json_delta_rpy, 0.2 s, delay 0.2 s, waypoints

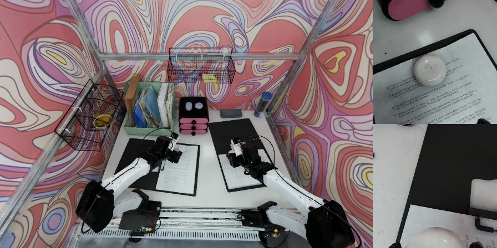R 292 -168 107, 67 29 -68, 39 -92 0, 51. L 287 163 115, 63 -31 -71, -44 -90 -1, 79. Camera -143 38 891, 63 8 -77, 9 -100 -2

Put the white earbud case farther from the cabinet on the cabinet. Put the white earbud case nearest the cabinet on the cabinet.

{"right": {"position": {"x": -0.6, "y": -0.3, "z": -0.7}, "rotation": {"roll": -0.1, "pitch": 0.1, "yaw": -0.2}, "grip": 0.47}, "left": {"position": {"x": -4.2, "y": 1.6, "z": -10.0}, "rotation": {"roll": 0.4, "pitch": 1.3, "yaw": 0.0}, "grip": 0.84}}
